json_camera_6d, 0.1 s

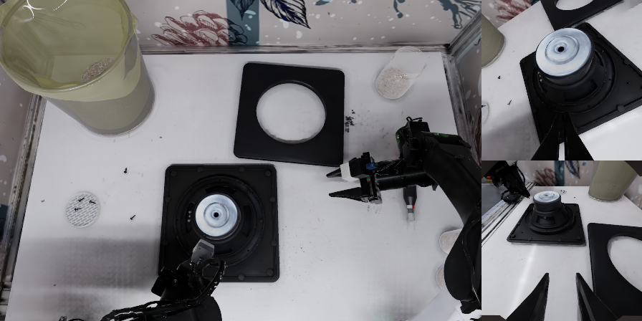R 206 54 769, -87 20 45, -6 -95 31, 41. L -98 211 729, 17 -42 89, 88 47 5, 7. Camera 848, -1 -31 -95
{"right": {"position": [0.206, 0.054, 0.769], "rotation": [-0.489, -0.249, -0.836, -0.055, -0.947, 0.315], "gripper": 0.041}, "left": {"position": [-0.098, 0.211, 0.729], "rotation": [0.444, -0.775, -0.450, 0.880, 0.473, 0.054], "gripper": 0.007}}

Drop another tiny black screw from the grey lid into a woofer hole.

{"right": {"position": [0.206, 0.054, 0.769], "rotation": [-0.488, -0.251, -0.836, -0.055, -0.947, 0.316], "gripper": 0.040}, "left": {"position": [-0.048, 0.200, 0.711], "rotation": [0.283, -0.766, -0.577, 0.930, 0.367, -0.031], "gripper": 0.000}}
